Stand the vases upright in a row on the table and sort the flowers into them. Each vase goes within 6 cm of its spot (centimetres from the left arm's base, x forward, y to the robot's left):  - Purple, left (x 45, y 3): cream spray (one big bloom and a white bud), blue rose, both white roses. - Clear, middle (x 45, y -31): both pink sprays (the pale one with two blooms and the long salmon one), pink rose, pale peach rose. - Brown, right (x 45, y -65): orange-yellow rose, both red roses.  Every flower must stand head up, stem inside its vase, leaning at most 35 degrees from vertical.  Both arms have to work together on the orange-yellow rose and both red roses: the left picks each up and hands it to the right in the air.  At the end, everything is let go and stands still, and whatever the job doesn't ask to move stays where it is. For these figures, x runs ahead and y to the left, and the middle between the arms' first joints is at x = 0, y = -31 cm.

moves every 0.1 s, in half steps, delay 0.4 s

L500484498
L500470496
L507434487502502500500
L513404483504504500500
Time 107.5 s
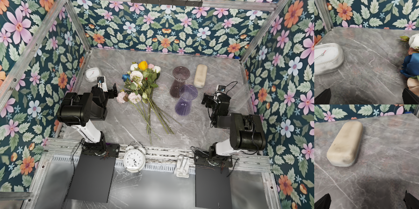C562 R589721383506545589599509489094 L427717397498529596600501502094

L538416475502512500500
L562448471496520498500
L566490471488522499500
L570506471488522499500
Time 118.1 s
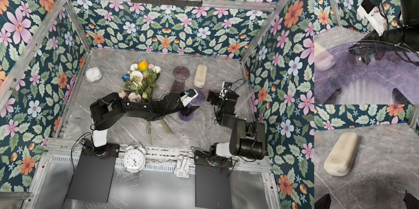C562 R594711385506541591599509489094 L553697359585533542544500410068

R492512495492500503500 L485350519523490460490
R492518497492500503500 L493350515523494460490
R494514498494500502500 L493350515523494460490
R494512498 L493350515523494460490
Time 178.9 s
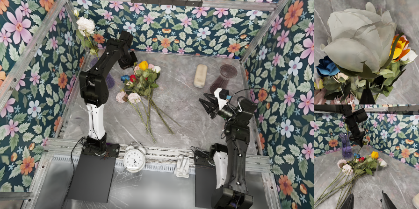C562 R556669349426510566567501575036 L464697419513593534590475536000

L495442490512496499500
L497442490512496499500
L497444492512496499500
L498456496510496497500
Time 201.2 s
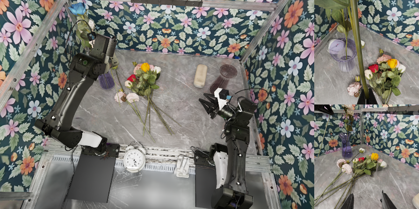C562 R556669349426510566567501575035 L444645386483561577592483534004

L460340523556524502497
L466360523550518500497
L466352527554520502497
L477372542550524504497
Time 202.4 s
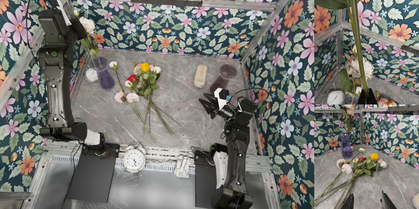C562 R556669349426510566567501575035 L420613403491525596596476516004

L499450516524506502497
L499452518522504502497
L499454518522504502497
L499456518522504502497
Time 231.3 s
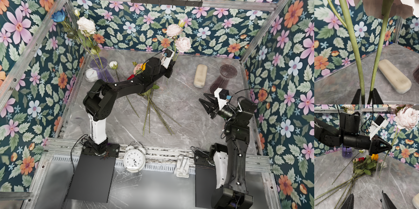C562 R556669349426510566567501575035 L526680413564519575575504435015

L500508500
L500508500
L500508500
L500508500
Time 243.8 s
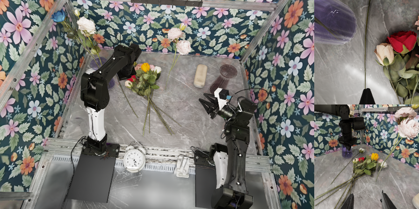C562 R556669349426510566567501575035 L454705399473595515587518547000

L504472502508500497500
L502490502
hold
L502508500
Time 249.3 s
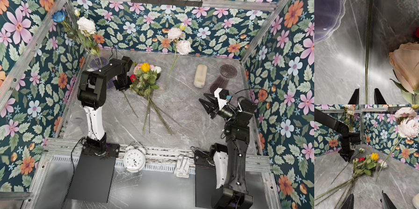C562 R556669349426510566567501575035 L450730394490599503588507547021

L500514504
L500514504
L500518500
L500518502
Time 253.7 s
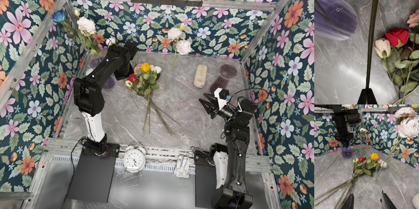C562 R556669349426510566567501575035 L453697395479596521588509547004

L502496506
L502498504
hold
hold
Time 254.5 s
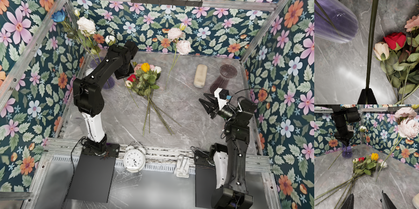C562 R556669349426510566567501575035 L454696396478595524588508548004

L505474512523508506497
L501462514533512510497
L493450513539514515497
L487442515543516519497
L479434516548518521497
L473428514548518521497
L467418510550518520497
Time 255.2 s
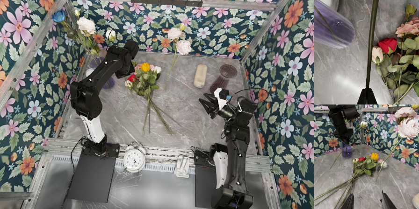C562 R556669349426510566567501575035 L455689397478590538589503545004

L465408511550518520497
L458402505552520522497
L454398505552520522497
L450392504550520522497
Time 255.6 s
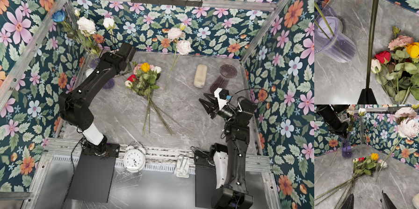C562 R556669349426510566567501575035 L451677396476576560593500537004

L444384506552518522497
L444380508552518522497
L448382506550520522497
L455378509550524522497
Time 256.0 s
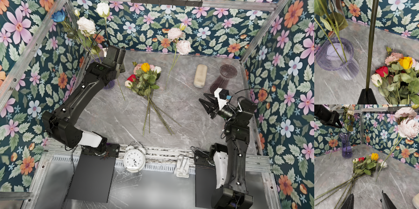C562 R556669349426510566567501575035 L445661393478556580596499527004

L459374513550528522497
L463374517552530522497
L467370520552532522497
L479390540548532521497
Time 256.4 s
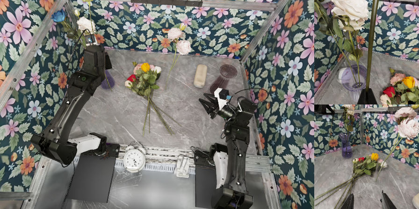C562 R556669349426510566567501575035 L432642390477532592597501524004

L490408555541532519497
L507438568533530516497
L517462569525524512497
L518474559519520511497
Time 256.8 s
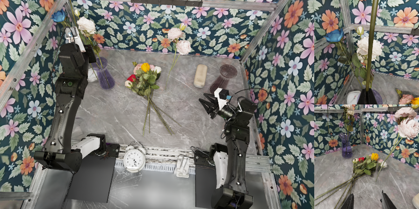C562 R556669349426510566567501575035 L421626390480511597598504519004

L513478547517514509497
L509480539517510507497
L504480534515508507497
L504484532515508507497
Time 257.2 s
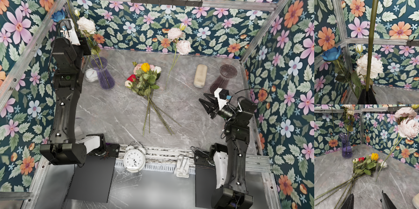C562 R556669349426510566567501575035 L420623399488503599599506511004

L504488532513508507497
L504492532510508505497
L502496534508506505497
L502496530508506505497
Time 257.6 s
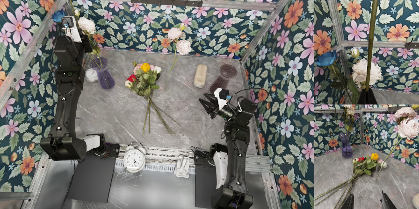C562 R556669349426510566567501575035 L420623403490500599599506510004

L502492526508506505497
L503488520510506505497
L503486516510506505497
L503486516510506505497
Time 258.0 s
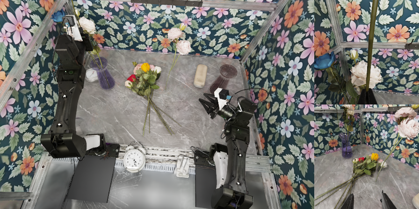C562 R556669349426510566567501575035 L420624405490500600599506510004

L503488516508506505497
L503492514508506505497
L503492508506504504497
L502492502504504502497
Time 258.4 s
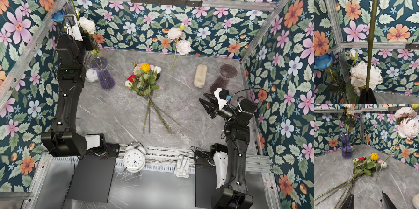C562 R556669349426510566567501575035 L420623406491499600599506509004

hold
hold
L500506502
L500506502
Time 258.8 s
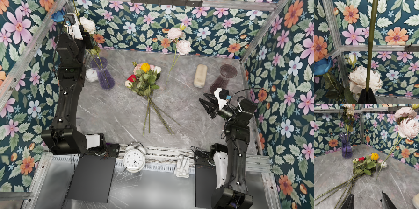C562 R556669349426510566567501575035 L421622408493495600599508507004

L500506502
L500506502
L498506500
L498506500
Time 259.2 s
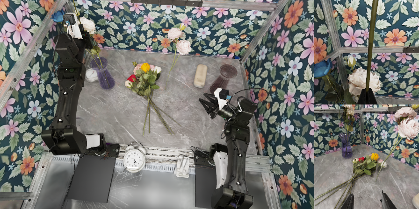C562 R556669349426510566567501575035 L421622408494495600599508507004

L500504500
L500504500
L500504500
L500504500
L500504500
L500504500
L500504500
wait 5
L500510502
L500518506
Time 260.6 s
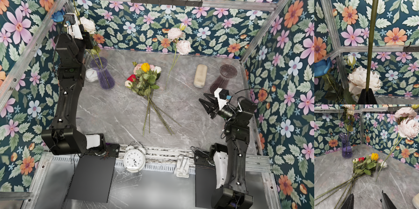C562 R556669349426510566567501575035 L421622408494496600599508506004

L501542510
L501554512504500498497
L503562510506500500497
L502556506510498499497
L502534502514498501497
L506528502514498503497
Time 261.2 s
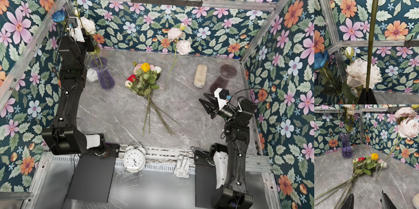C562 R556669349426510566567501575035 L421632409494501600599508506004

L510528503514500503497
L512538505512500505497
L513548507510500505497
L513554509509498507497
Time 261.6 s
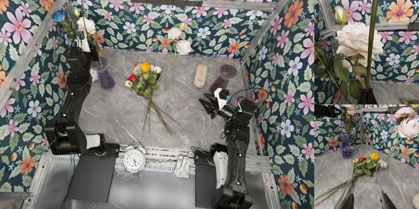C562 R556669349426510566567501575035 L421647411494505600600508506004

L513554511509498509497
L509552511509498509497
L505550510509498511497
L501534508511498509497
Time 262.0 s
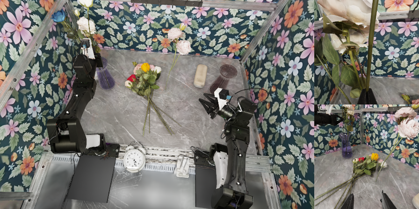C562 R556669349426510566567501575035 L423660411494507600599509505004

L500524504513500509497
L498520502515500507497
L498510500514500505497
L498512500508500503497
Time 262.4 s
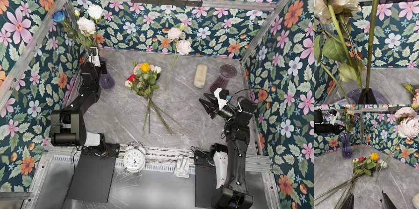C562 R556669349426510566567501575035 L424675412494511599599512505004

L500516502
L500518502
L500520502496500504528
L500520502496500502528
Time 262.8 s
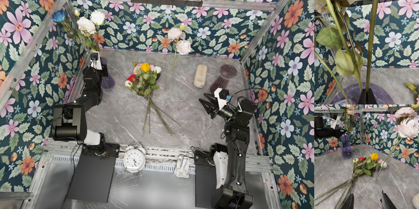C562 R556669349426510566567501575035 L424677412494504600599513505004

L500520502494500502519
L500520500494500502500
L500520500494500502500
L500518500494500502500
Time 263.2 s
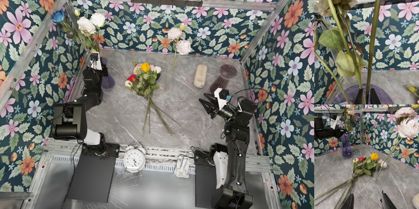C562 R556669349426510566567501575035 L424677412494502600599514506030

L501518486494500502500
L504516470492500501500
L516514445486498499492
L529508426482496495492
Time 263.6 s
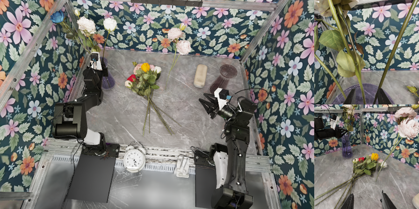C562 R556669349426510566567501575035 L424677412494501600599514506030

L527500434484494495495
L538488443481490491500
L547484451477484488500
L547484457477484486500
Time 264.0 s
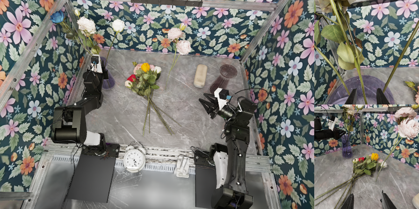C562 R556669349426510566567501575035 L426680406495507600599515504023

L545476461477478484500
L541476461475472482500
L537478463479474481500
L537486461477472482500
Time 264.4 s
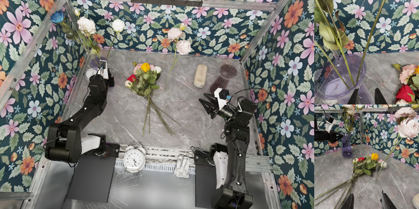C562 R556669349426510566567501575035 L438683396495524597599514501022

L535498461472470480500
L534498467477472482500
L536504467475472482500
L538510465473470482500
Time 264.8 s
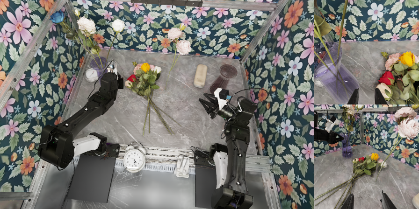C562 R556669349426510566567501575035 L448684391492537592599511505022

L536504469477472482500
L538508469477472482500
L536514467475470482500
L534510471479472483500
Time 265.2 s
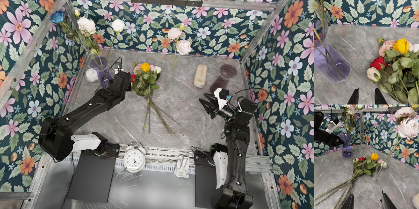C562 R556669349426510566567501575035 L458688387488554583599507510022

L538516471477474482500
L542520469472474480500
L542514475477478482500
L548522472472478480500
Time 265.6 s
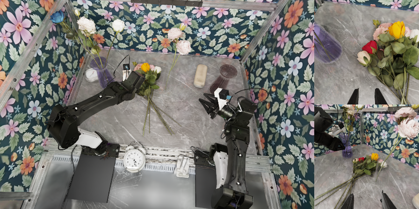C562 R556669349426510566567501575035 L467694383484568572598504517022

L552528466466478478500
L544520473472480480500
L550524468468480480500
L552528464465478481500
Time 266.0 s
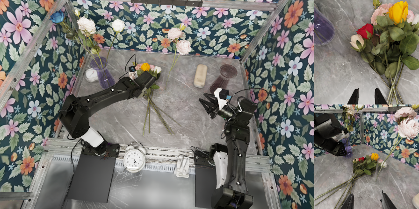C562 R556669349426510566567501575035 L474700379482578560597503526022

L544518473471482482500
L548524468467482482500
L547526462463480481500
L557526462458478479500
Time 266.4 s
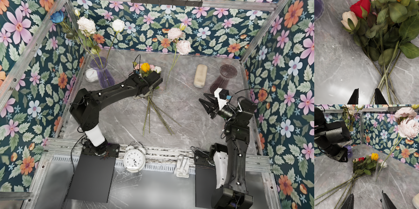C562 R556669349426510566567501575035 L483708376485589542594500534022

L553526458456478479500
L539514461463482485500
L530508466469484486500
L520504470475486490500
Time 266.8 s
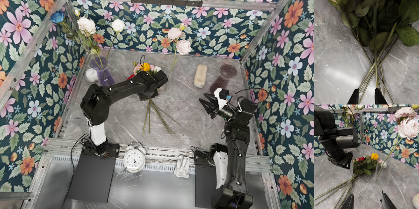C562 R556669349426510566567501575035 L490714374489596527592499540022

L516504475479488491500
L513504479483488493500
L511498485486488495500
L507498489490490497500
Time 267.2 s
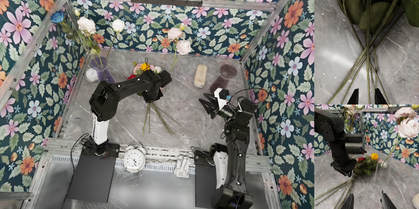C562 R556669349426510566567501575035 L497719369495599511589500545022

L506498494494492496500
L502500494494492498500
L502502496496492498500
L500500496496492500500
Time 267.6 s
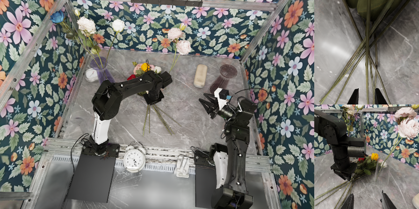C562 R556669349426510566567501575035 L499722367497600504589501547022

L496498496496492500500
L494494494496492500500
L494494494498492500500
L494494494498492502500
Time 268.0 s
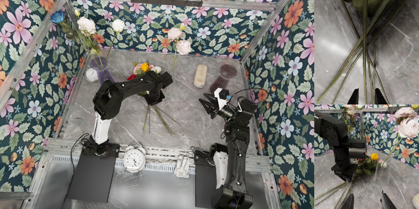C562 R556669349426510566567501575035 L500723367499600503588500547022

L494492494498492502500
L494492494498494502500
L494492496
L496492496
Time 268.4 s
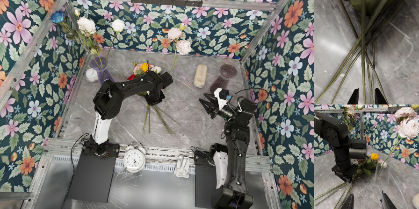C562 R556669349426510566567501575035 L500723367499600502588500547022

L498492500
L500492502
L502492504
L502492504
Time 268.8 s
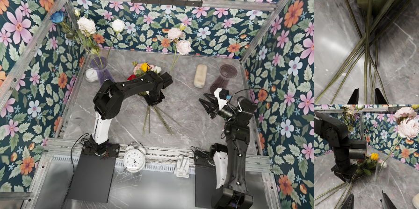C562 R556669349426510566567501575035 L499723366497600501587502550022

L502494504
L502496504
L502496502
L502496502
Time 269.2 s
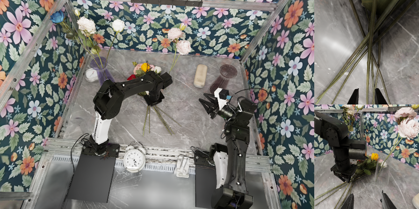C562 R556669349426510566567501575035 L499723366497600501587502550022

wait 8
L502504502
L502510502
L502528502
L502546502
L500560498
L498566498
L498560498
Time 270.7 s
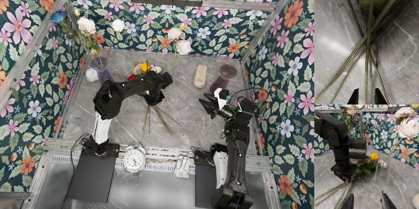C562 R556669349426510566567501575035 L500723367499600502587500550022

L498556498
L496548496494502504500
L494544494494502504500
L491540491492500507500
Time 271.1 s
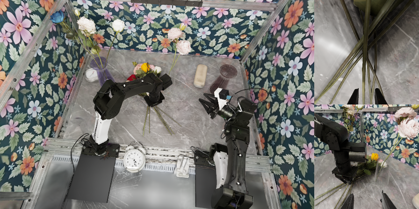C562 R556669349426510566567501575035 L500728367500600504587498550022

L489540491492500507500
L489538491492502507478
L489538491492502507478
L491532491492502507493
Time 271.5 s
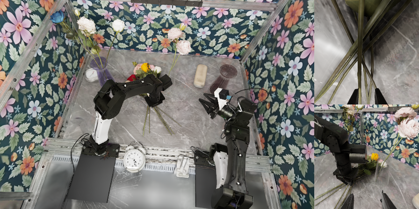C562 R556669349426510566567501575035 L501729368501600505587497550022

L493520492496500504500
L498506496
hold
L502484500
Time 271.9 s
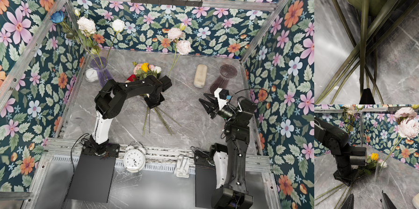C562 R556669349426510566567501575035 L499733367499600502587500550000

L502472500
L500436500506500500500
L502400502510500499500
L504358506528498496500
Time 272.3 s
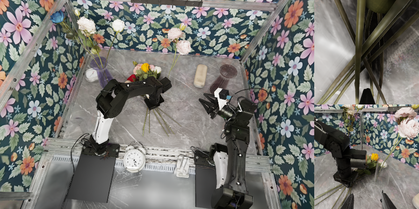C562 R556669349426510566567501575035 L499734366498600501587501550000

L500328506542496497500
L496318502554496498500
L494320502558494500500
L488358507550492502500
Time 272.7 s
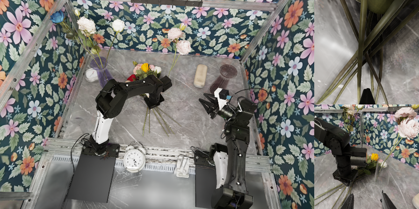C562 R556669349426510566567501575035 L499727367498600503587500550000

L483390511542490503500
L483430511528490504500
L487452509520492503500
L493460509516494499500
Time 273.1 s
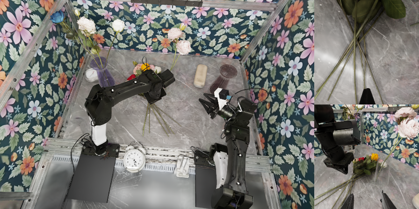C562 R556669349426510566567501575035 L501702366502596527587485547000

L498462506514496497500
L500462506512498495500
L500462504512498495500
L500466504512498495500
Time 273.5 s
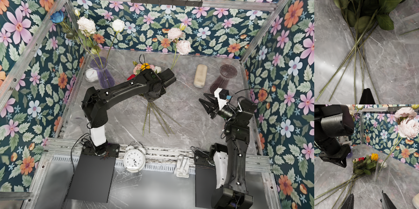C562 R556669349426510566567501575035 L499698367497594534586485548000

L500474502508498497500
L500486502
hold
L498506500
